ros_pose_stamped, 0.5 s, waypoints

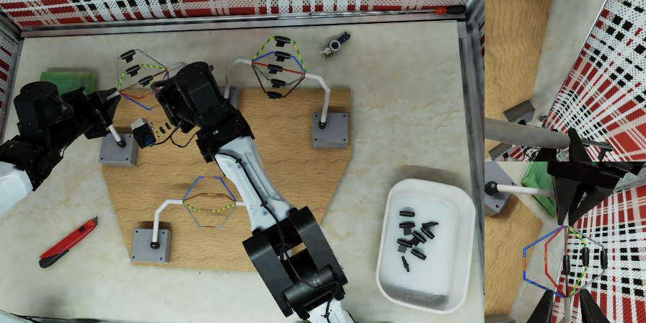R 482 33 184, 51 75 -43, 47 18 87, 25. L 498 148 153, 72 -36 -59, 69 29 66, 10. Camera 123 -238 942, 26 14 -95, 0 -99 -14
right_pose: {position: {x: 0.4824, y: 0.0332, z: 0.1842}, orientation: {x: 0.362, y: 0.764, z: 0.528, w: 0.082}}
right_gripper: {position: 0.0246}
left_pose: {position: {x: 0.4982, y: 0.1483, z: 0.1528}, orientation: {x: 0.585, y: 0.675, z: 0.108, w: 0.437}}
left_gripper: {position: 0.0098}

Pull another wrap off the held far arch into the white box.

right_pose: {position: {x: 0.5230, y: 0.0716, z: 0.1514}, orientation: {x: 0.350, y: 0.763, z: 0.536, w: 0.087}}
right_gripper: {position: 0.0253}
left_gripper: {position: 0.0000}
